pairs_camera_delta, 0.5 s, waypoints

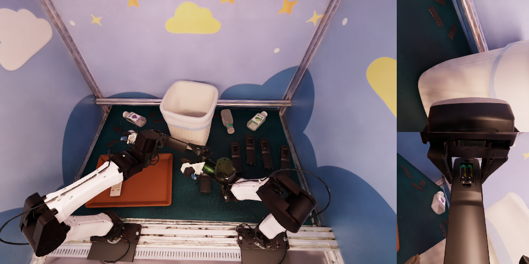R -45 91 787, -80 -49 33, 35 -84 -41, 77. L -189 22 812, 4 -40 91, 36 -85 -39, 49. Camera 895, -1 -61 -79

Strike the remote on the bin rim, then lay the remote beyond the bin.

R: rotation rx=-0.1 ry=+0.0 rz=+0.0 grip=+1 | L: position x=-1 y=+1 z=-2 rotation rx=+0.0 ry=+0.4 rz=-0.2 grip=-42
